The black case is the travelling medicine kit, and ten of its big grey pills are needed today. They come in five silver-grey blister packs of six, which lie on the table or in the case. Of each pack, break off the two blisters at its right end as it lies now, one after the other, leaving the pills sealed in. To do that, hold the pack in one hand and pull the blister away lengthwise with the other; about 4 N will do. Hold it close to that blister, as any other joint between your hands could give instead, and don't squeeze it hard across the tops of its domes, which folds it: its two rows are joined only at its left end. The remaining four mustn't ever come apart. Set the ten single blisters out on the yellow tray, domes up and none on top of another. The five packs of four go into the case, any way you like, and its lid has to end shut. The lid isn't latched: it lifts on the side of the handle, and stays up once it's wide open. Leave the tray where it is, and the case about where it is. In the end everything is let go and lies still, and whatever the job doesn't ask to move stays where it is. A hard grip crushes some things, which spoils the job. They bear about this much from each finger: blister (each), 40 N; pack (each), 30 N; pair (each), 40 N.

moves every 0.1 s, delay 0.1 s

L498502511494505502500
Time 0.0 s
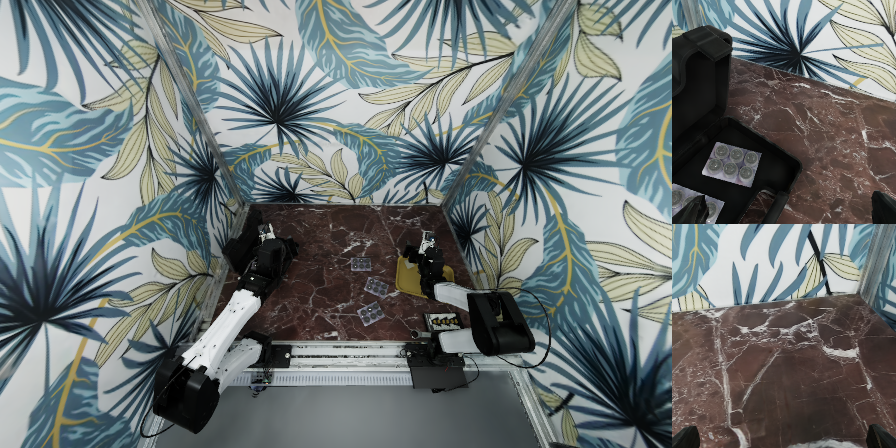C551 R589693379514532594599500485093 L447667364488542590595480522093

L496504523488511504500
L495503533484516506500
L498497536484520507500
L503497534483523507500
L504500532482525507500
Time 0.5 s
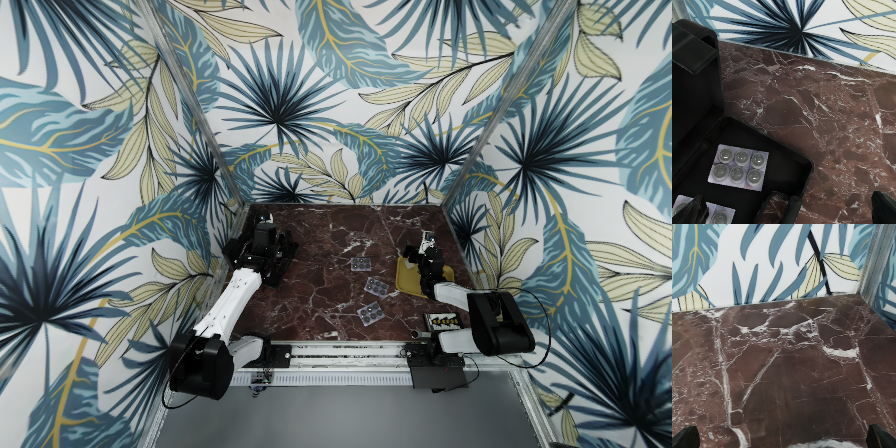C551 R589693379514532594599500485093 L443669377495558581598489514093

L503503530481525507500
L501506528480524507500
L500506525480524507500
L498506523481523507500
L499506510486517505500
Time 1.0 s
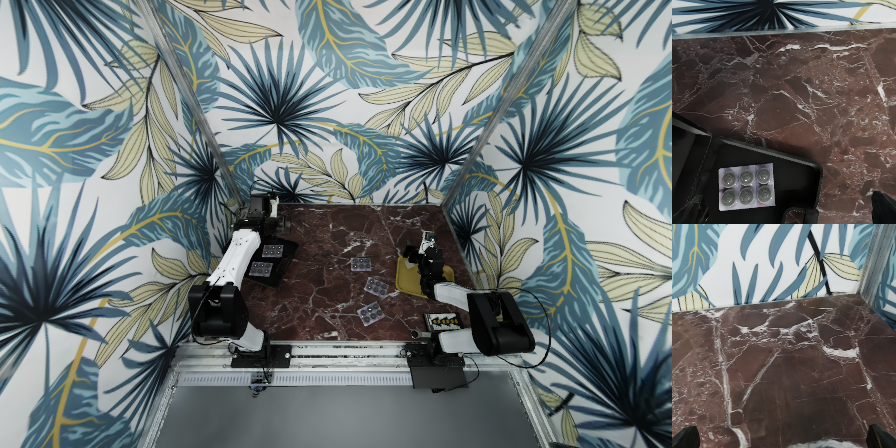C551 R589693379514532594599500485093 L442670392508575565599497490093

L494505503489514503500
L490503498491512502500
L487499504494510501500
L487498504497509501500
L491500501497508500500
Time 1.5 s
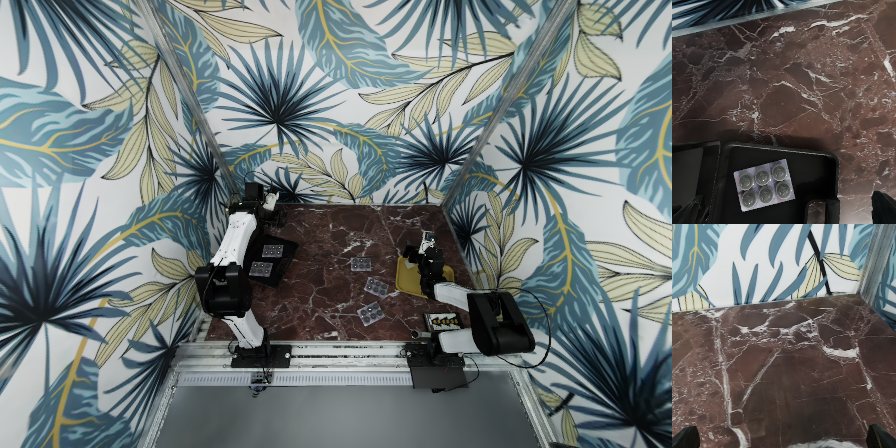C551 R589693379514532594599500485093 L437671395513582556598500479093

L493499500498507499500
L493497502499506499500
L493496502500505499500
L493496503500505499500
L494496503500504499500
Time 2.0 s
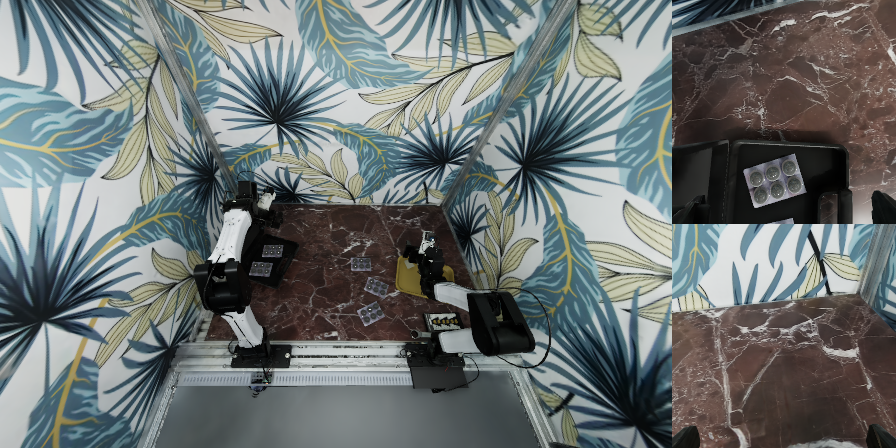C551 R589693379514532594599500485093 L434671394515583554597499474093

L497497503500504499500
L499498502500503499500
L501498502
L500498502
L500498502
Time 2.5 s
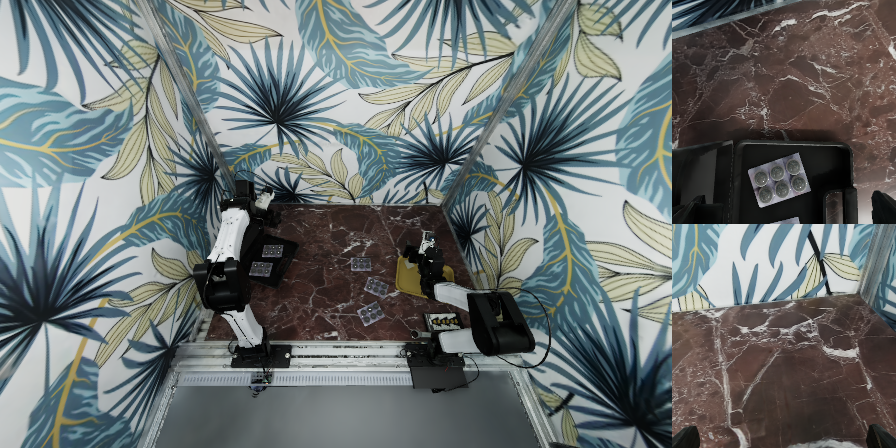C551 R589693379514532594599500485093 L433671395516583554596500473093

L500498502
L500498502
L500499501
hold
hold
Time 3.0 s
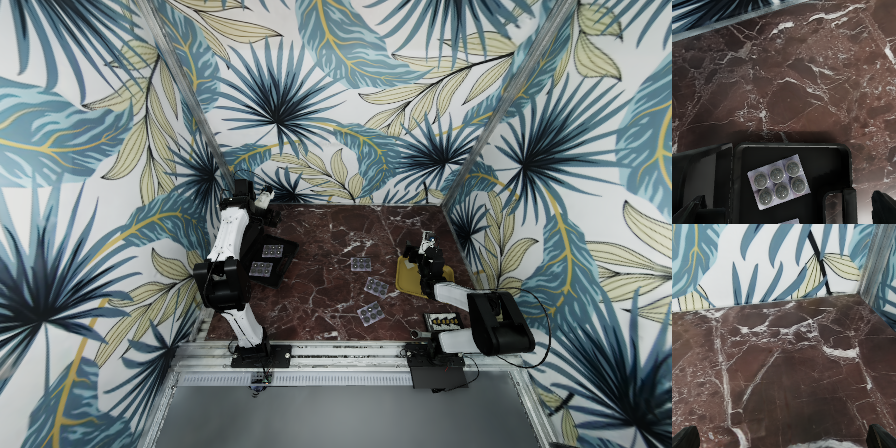C551 R589693379514532594599500485093 L433671395517582554596499471093

hold
hold
L495504489
L491509478
L484509477
L478502482
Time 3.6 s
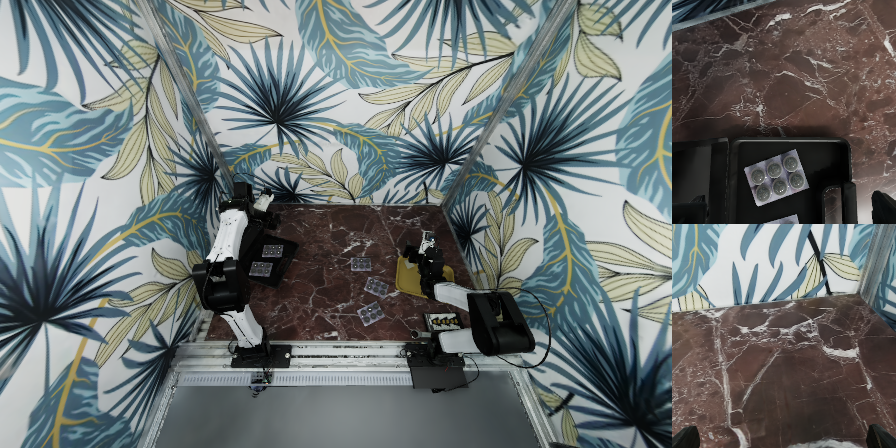C551 R589693379514532594599500485093 L431675390518584551596496472093

L474491497504502501500
L473491502504503501500
L468492506503505501500
L465498508502507501500
L467506507500508501500
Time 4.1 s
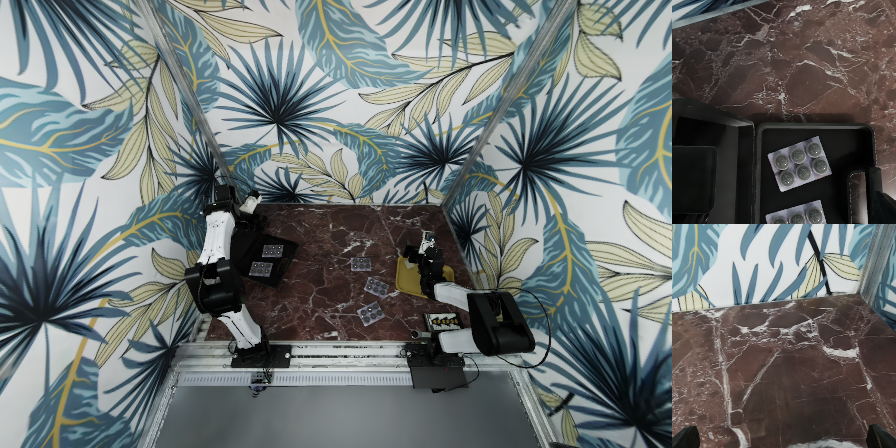C551 R589693379514532594599500485093 L418672392519582554595497470093

L473508505500509500500
L481507503500509500500
L491504501500507500500
L494503500500506500500
L495503500500505499500
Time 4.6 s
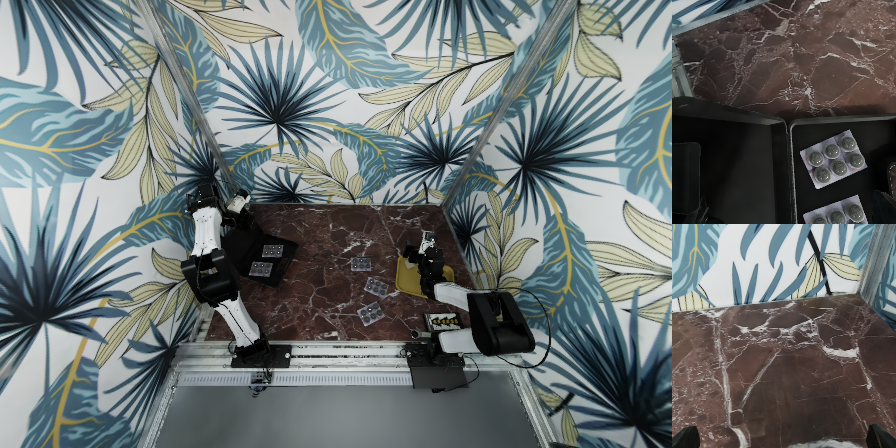C551 R589693379514532594599500485093 L408675394522582552593498464093

L493504501500505499500
L492505501500504499500
L494505500499504499500
L495504500499503499500
L496504500500503499500
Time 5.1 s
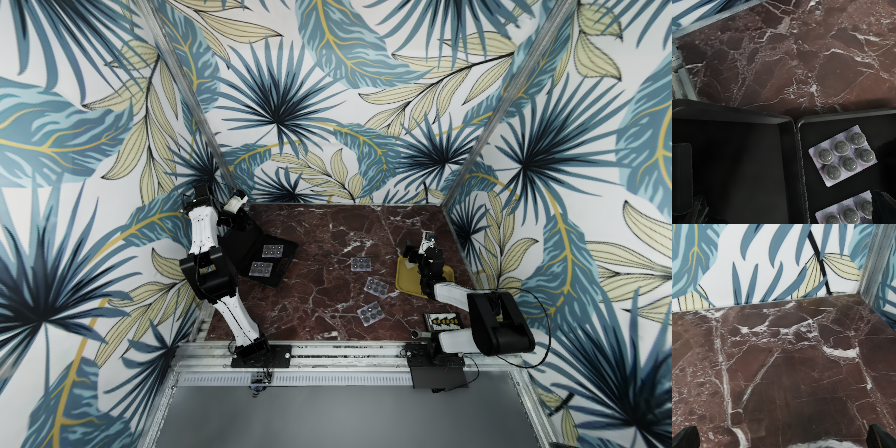C551 R589693379514532594599500485093 L404676395524582552592498460093

L496504500
L498503499
L500502500
L502502500
L503501500
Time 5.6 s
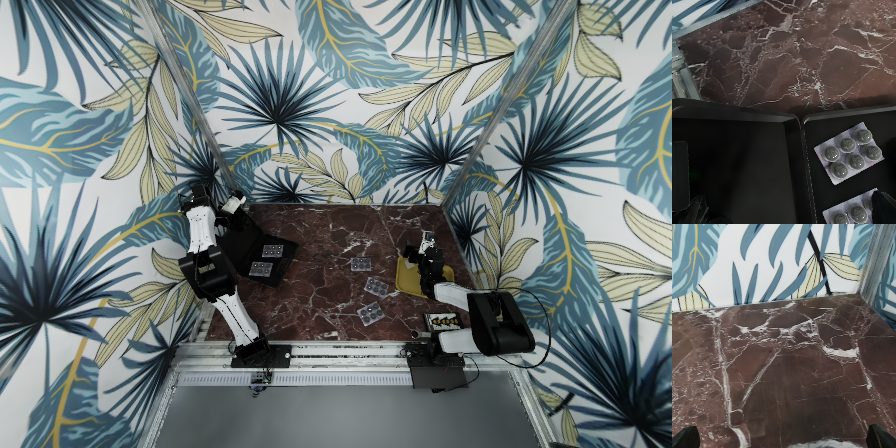C551 R589693379514532594599500485093 L402677395525582552591498459093

L503501499
L503501499
L503501499
L502502500
L502502500
hold
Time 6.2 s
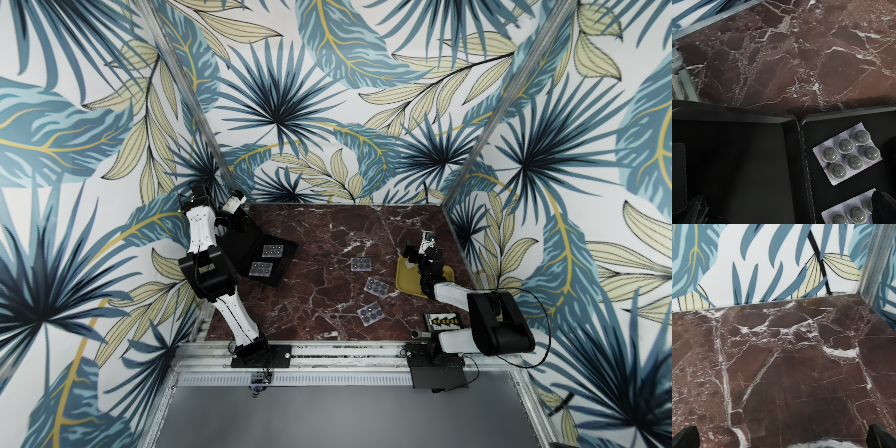C551 R589693379514532594599500485093 L403677395526582552591497458093

hold
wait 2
R501501492499492500495 L508506498498508502495
R503503484498484499495 L515512496496516505495
R504503477498478499494 L521517495495522506494
R498501476498473498494 L525518495495526508494
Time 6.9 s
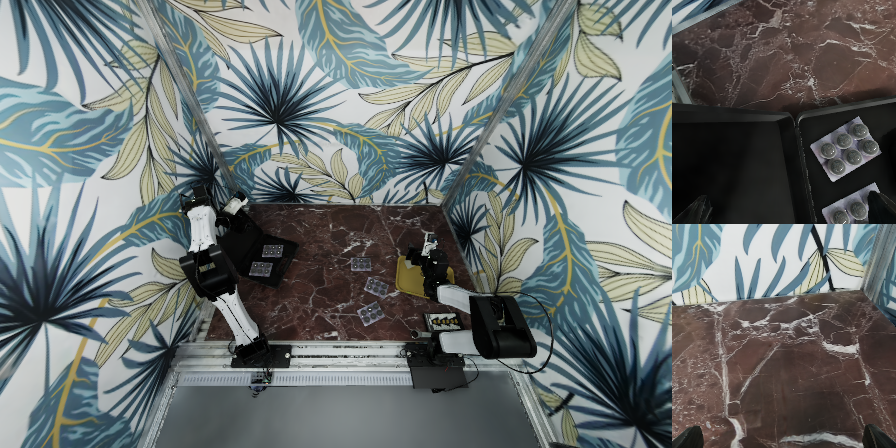C551 R593694375508534594600500492087 L405680394529584546586498449087

R491502476498468498494 L525517493495527508494
R488505474497466498494 L523516492496528509494
R487507472496465499494 L520517491496527510494
R485508470496464499494 L519519490495527510494
R484506469496464500494 L517521490495527510494
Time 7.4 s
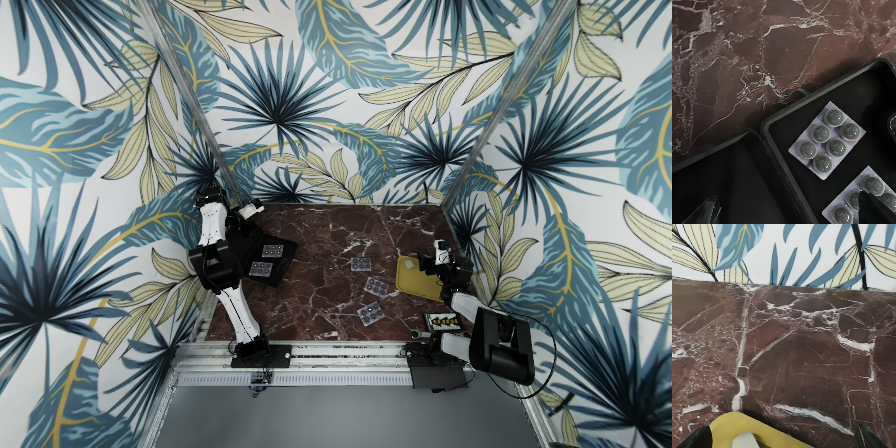C551 R596695366480538590598499522077 L416687393536588532564501423076

R484501471498464500494 L515522490494528511494
R485498471499464500494 L513524488494527511494
R486501469498464501494 L512525488494527511494
R485504474498473502494 L506518489495520508494
R484504473498475503494 L505516490495518508494
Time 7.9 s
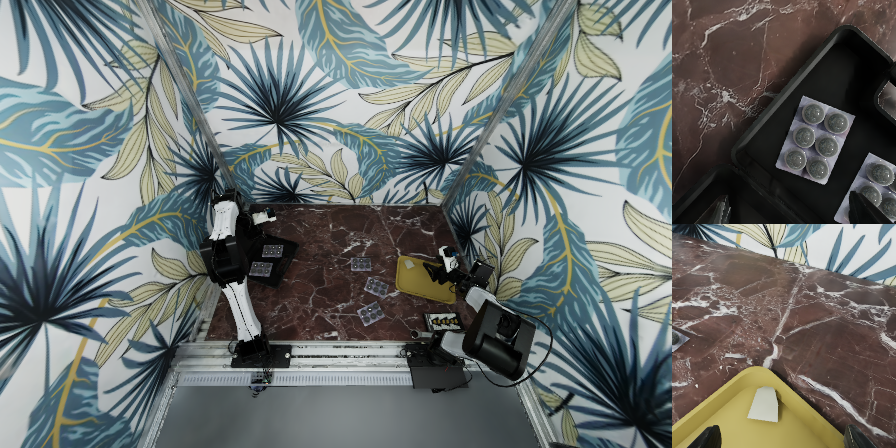C551 R598696358452542577584498554066 L423696391536592515536502407065

R484503472498477504494 L504514491496517507500
R491500476498478504494 L505514491496517507500
R490498480499484504494 L503511492496513506500
R487497479499486505494 L503510492496511506500
R487496480499488506494 L502508492496510505500
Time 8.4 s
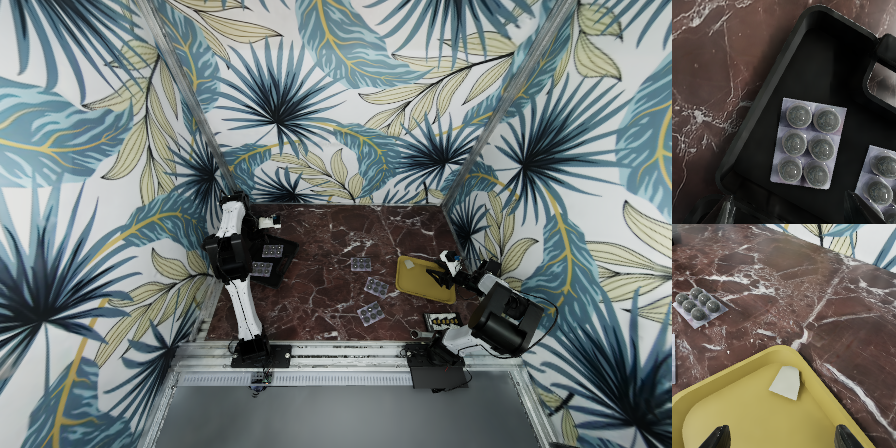C551 R597698352438545564571497571056 L425701389533594508519502402062

R492495483499488506494 L502508492496510505500
R493494484499489506494 L503510492495510505500
R492493484499490506494 L503511492495510505500
R491493484499490506494 L503510492495509505500
R492493487498493507494 L501506492496506504500
